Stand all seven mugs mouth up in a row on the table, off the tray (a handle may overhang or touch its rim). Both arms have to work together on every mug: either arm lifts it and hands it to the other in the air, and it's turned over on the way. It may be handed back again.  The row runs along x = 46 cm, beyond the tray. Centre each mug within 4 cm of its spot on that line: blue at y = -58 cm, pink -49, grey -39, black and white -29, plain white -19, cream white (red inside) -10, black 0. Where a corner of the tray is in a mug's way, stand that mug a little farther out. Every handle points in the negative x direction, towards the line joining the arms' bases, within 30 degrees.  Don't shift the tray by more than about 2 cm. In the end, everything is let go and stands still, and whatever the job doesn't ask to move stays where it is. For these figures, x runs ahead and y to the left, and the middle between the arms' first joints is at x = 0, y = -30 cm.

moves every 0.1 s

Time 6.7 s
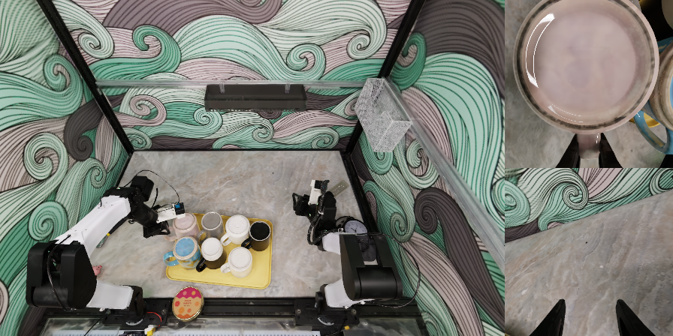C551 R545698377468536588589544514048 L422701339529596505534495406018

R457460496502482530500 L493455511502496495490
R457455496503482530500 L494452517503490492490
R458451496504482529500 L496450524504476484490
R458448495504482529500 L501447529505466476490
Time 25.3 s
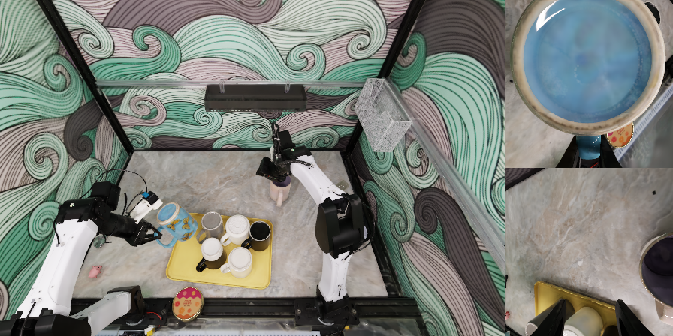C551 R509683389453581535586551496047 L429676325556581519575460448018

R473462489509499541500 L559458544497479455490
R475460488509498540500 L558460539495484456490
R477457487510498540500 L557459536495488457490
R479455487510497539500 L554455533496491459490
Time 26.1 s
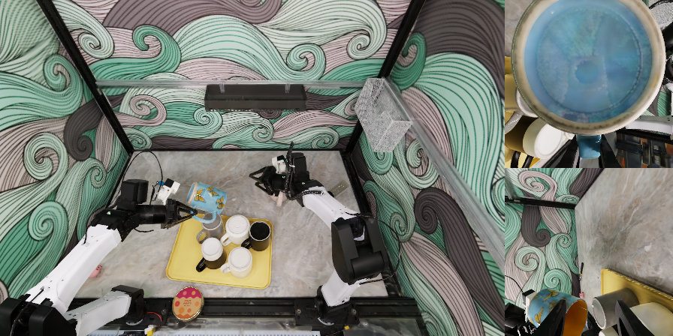C551 R499676378415537538538592493047 L456670340586543527547412489018

R491454477510493531500 L534441525502495465490
R493457475509493528500 L530439522503495466490
R495460474509493526500 L527437521505495466490
R497466475508494522500 L524441517506496469490
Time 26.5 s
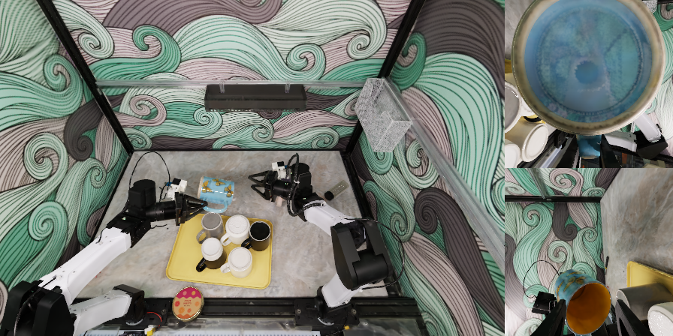C551 R498672372408516537514599492047 L464666346592525530524403507018

R498471476508494518500 L521446514508496472490
R499476480507495513500 L516453510510497478490
R499480483507496509500 L512458508511498483490
R500483487507497506500 L507457506515498487490
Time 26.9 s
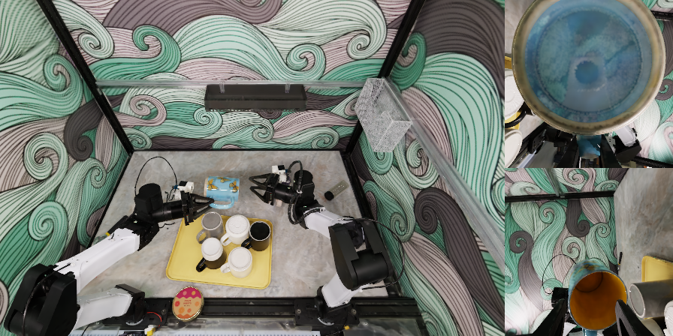C551 R497669369407506535503600492047 L469666348594515531510402518018

R500485489507497504500 L505457505517498490490
R500486489507497503500 L503458504518498491490
R500488490507497503500 L503459503518499492490
R500489490507497502500 L502461503518499493490
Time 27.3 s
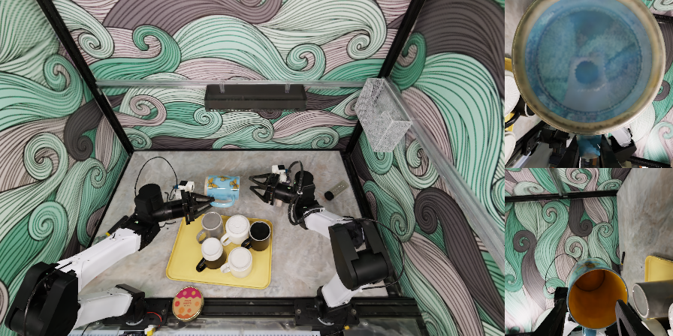C551 R497668369406504535502600493047 L469665349594513532507402518018

R500490490507497502500 L502462503518499493490
R500490492506498501500 L502463503518499494490
R500491495505498501500 L502466502517499494490
R500495497503499501500 L501469502515499495490
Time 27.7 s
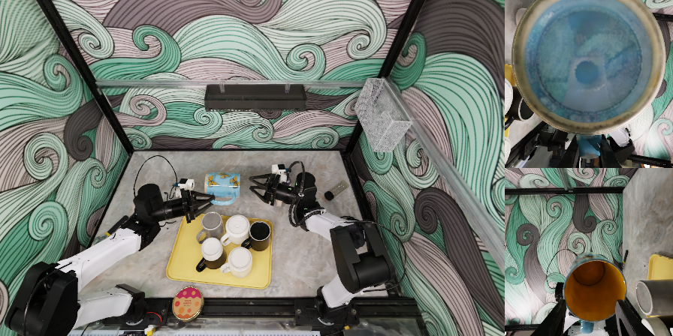C551 R497666367406501533500600498047 L470662349594509533505401513018

L500472502513499496490
R501502500 L500476501511500496490
R501503501 L500481501508500497490
R500502502 L500487500506500498490
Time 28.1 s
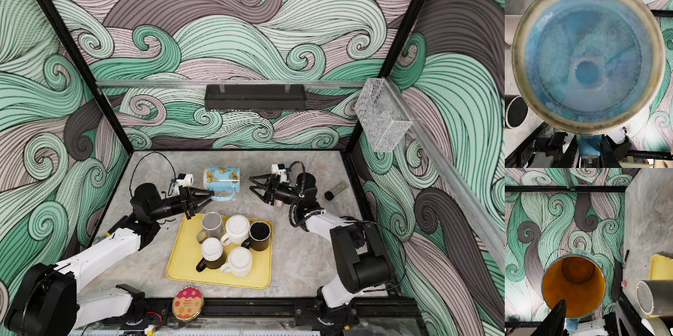C551 R497665366405500533500600499047 L470656349594503534502400504018

R500503502 L499495500
R500502501
R500502501 L500503500
R500502501 L500504500
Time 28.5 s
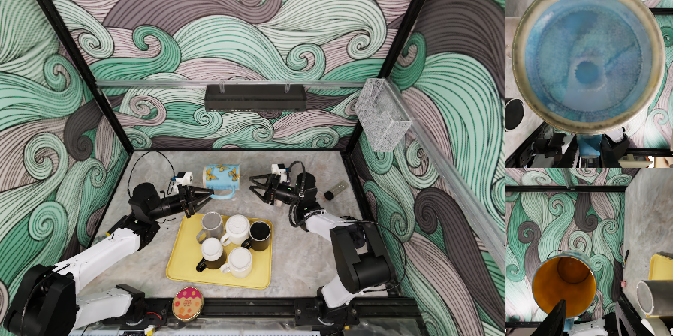C551 R497665366405500533500600499047 L470655349594501534501400501018

R500502501 L500504500
R500502501 L500504500
R500502501 L500503500
R500502501 L500503500
R500502501 L500503500
R500502501 L500503501
R500502501 L500503500
R500502501 L500503500
R497503504500502499500 L500503500
R495503508501505499500 L500503500
R479504508501504499500 L500503500
R465505508501504499500 L500502500
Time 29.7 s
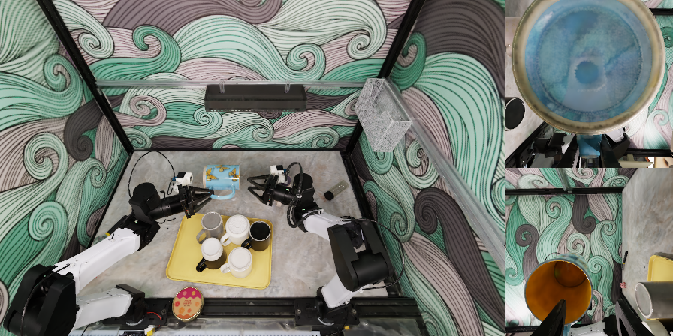C551 R494668367406502533500600496047 L470655349594502534501400502018

R459501504502501499500
R462494502504500500500
R478489504505501500500
R490490506505502500500
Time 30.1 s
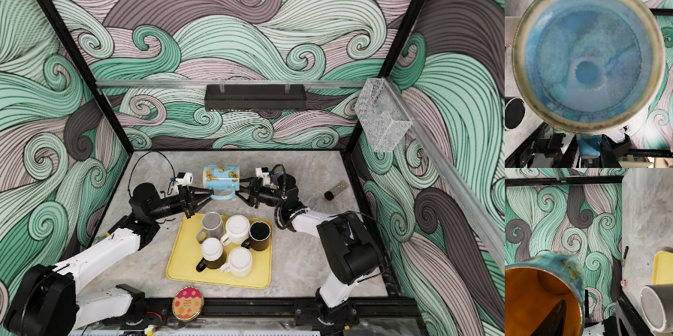C551 R483669365405503530502600495047 L470655349594502534501400502018

R498491507504503500500
R499493506504503500500
R499493506504503500500
R499492505504502500500
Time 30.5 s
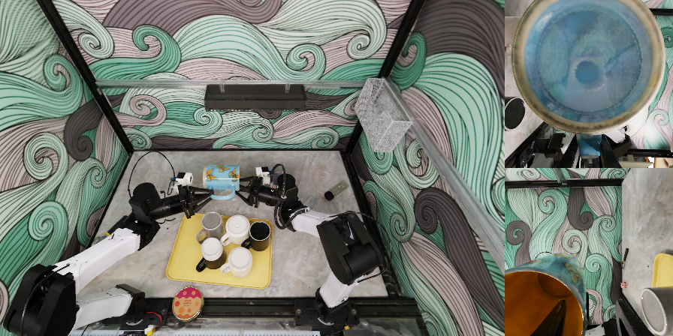C551 R483669366405503532502600496047 L470655349594502534501400502018

R498493504504501500500
R498495502
R499498501
hold
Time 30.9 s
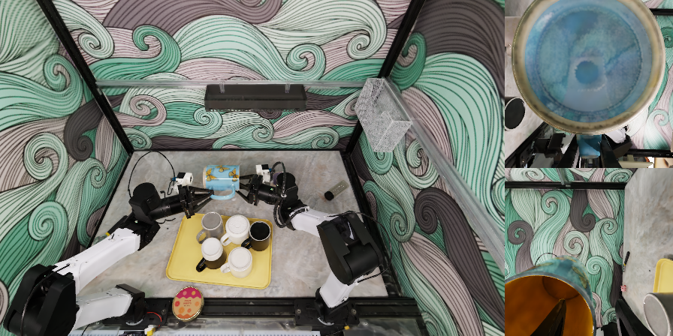C551 R483667367406502533502600499047 L470655349594502534501400502018

hold
R499500499500500501460
R499500499500500501460
R499500500500500501471
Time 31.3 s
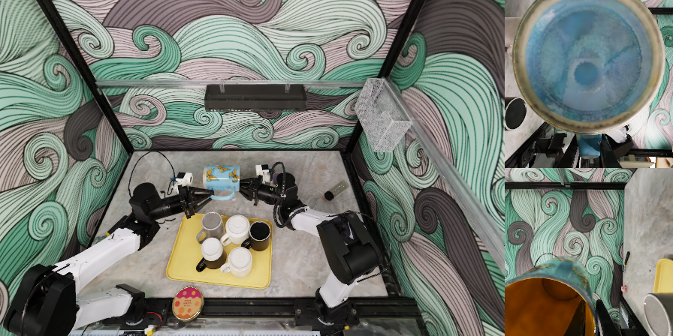C551 R483668367406502533501600498009 L470655349594502533502400500018

R499500499500500500490
R499499499502500500493 L500500500497500499490
R499499499502500500493 L500500500497500499490
R500499499502500500493 L500500500497500499490
L500500500497500499490
L500500500497500499522
L500500500497500499522
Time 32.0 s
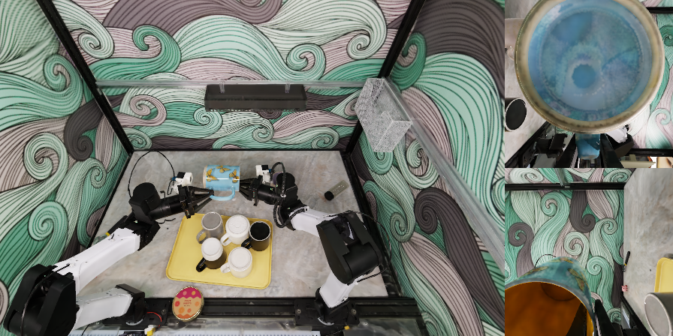C551 R483668367406502533502600497008 L470655349594502534501400501029

L500500500498500499519
R501496499 L500504500
R501496499 L500504500
R501496498 L500504500
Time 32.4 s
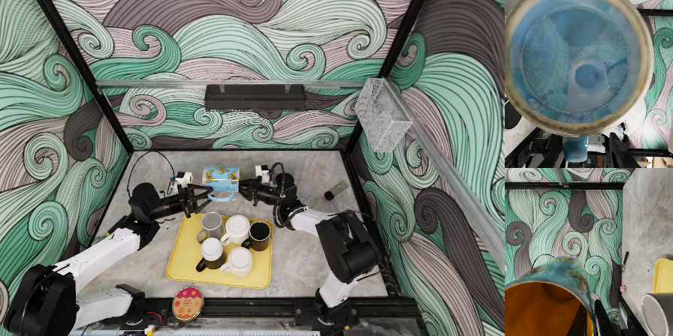C551 R482669367406503533502600498008 L470654349594501534500400502039

R501496499 L500504500
R501496499 L500504500
R504496496500497501493 L498504497500502502500
R507496493500495500493 L496505493499503502500
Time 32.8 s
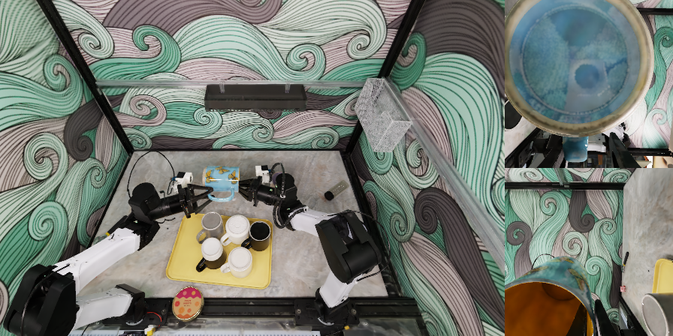C551 R482669367406502533502600498008 L470655349595501533501400502039

R523510495498497494493 L485507487498504502500
R538523497496498488493 L475507483498504502500
R556527506497503481493 L466515484499500505500
R563528514497506477493 L467522485500498509500
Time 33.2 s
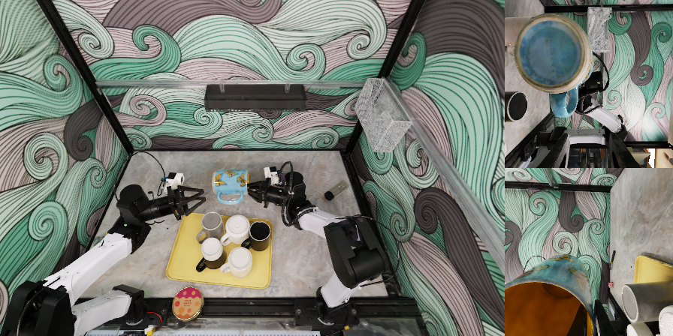C551 R494675368407514535514599497007 L462652346595500532502400496040

R562517513498506476493 L480540482497499517500
R557502509502503476493 L489554480495500522500
R558488508505502476493 L497558475496502527500
R561483507506502475494 L499556473499503531500
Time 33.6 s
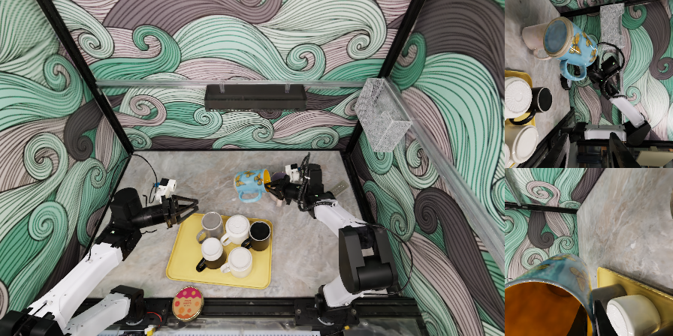C551 R514680375418537544539592495007 L458660340593515533519402490040

R566484505505503473493 L499552470501504535500
R569486502503504472494 L497552468503505539500
R572486500501504470494 L491553466503505543500
R574485499499503469494 L486554464503506546500
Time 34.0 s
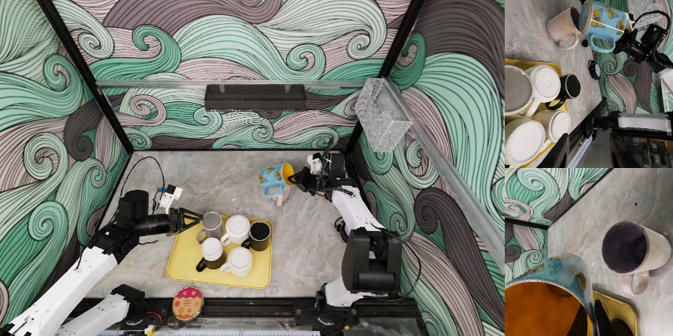C551 R537676381438557554565575496007 L461667331586540531547415477040

R576487500496503467494 L479553464503506548500
R577494502493503466493 L474551465502507549500
R575506503487502465494 L470549466502507549500
R574513503483502464493 L467546467502507550500
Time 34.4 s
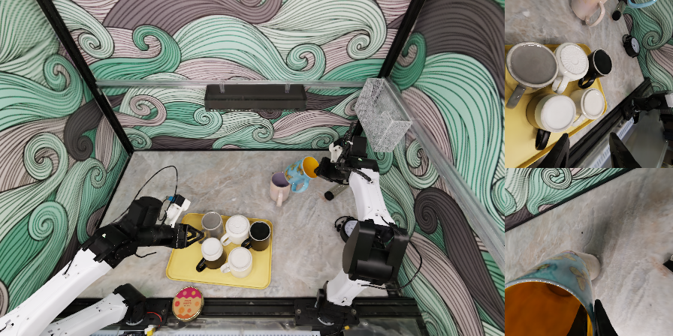C551 R562672387467576556589545492007 L459675321568567529572442462040

R559519509481499465494 L464544468502508550500
R547522512480497467494 L461541470503509550500
R518531519482494472494 L464539473505511546500
R493538525484491476494 L468539475506513543500
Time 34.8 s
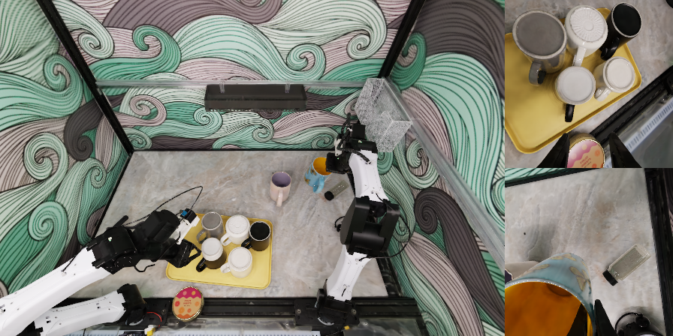C551 R576680396496590544599509491007 L456682312545585527580475446040

R471545516488490486494 L477541482505512535500
R465548508491493494494 L484542490504510527500
R478541493492498499494 L481544496501505522500
R489536487492501500494 L476546497498501519500
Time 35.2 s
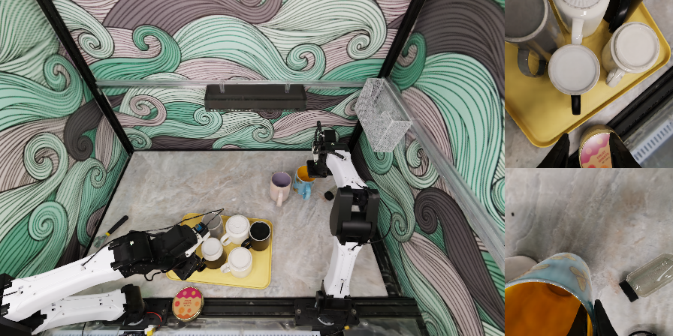C551 R564695399500594535600499503007 L456692308530592526577493436040

R498523489494503501494 L477533498498499515500
R500512492496503502494 L480523497498499513500
R499504495497503502494 L482516497498499511500
R498502495497503503494 L481516497498499511500
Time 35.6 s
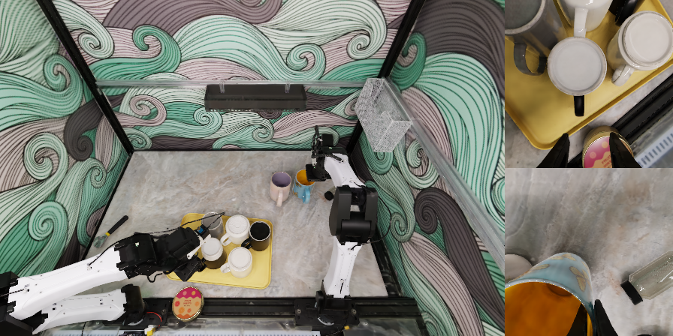C551 R565699399501594534600497503007 L456695309528592526577495436040

R498502493496503503494 L481516496497499511500
R498503491495503503494 L480516495497499512500
R498503491495503503494 L482515495497499511500
R498503492496502502494 L484511495498500509500
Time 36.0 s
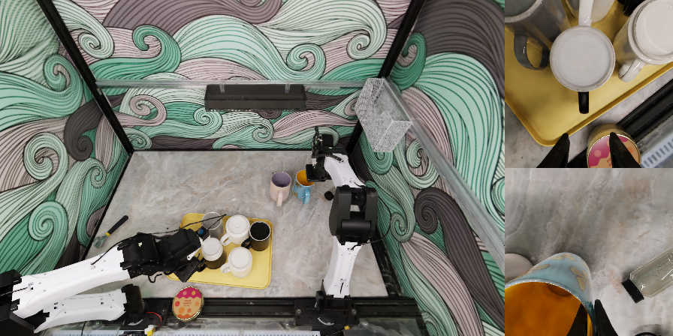C551 R565700398501594533600498501007 L453697308522594525577499437040

R499501495497501502494 L488507496498500506500
R499500498 L493503497499500503500
L497501499
R499498502
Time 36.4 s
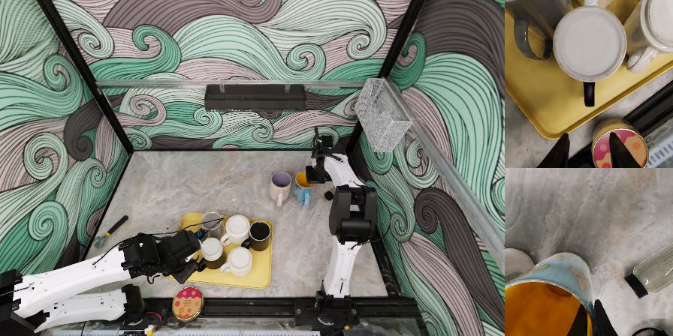C551 R564701396501595530600499501007 L451699307518595524577501437040

R500496503
R500496503
R501497502
hold
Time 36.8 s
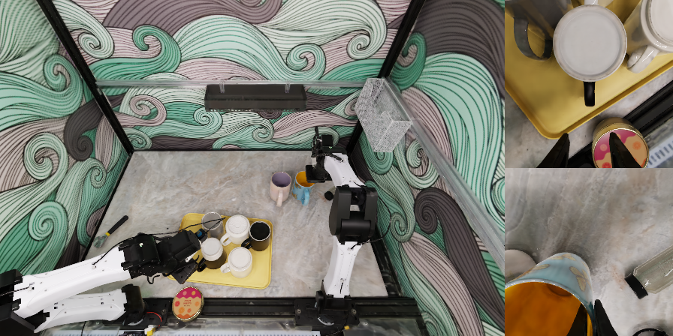C551 R564700396500595530600500501007 L450699307518595524577501436040

hold
R501499502502500500494 L507500503501501497500
R501500504 L512501506502502495500
R500503502 L518511512503502494500
R499507501 L522519516504502493500
R499510499 L518530515502501496500
